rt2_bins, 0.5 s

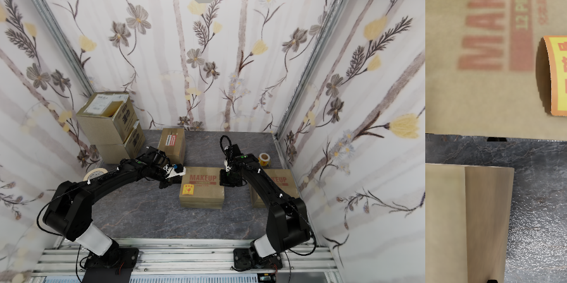R 282 -168 136, 12 27 -95, 2 -96 -27, 0. L 294 48 129, 3 -75 -66, -100 -2 -2, 0. Camera -111 -86 883, 67 -2 -75, 0 -100 3

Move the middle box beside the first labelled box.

0 139 80 125 128 129 126 255 131 78 128 115 127 128 255
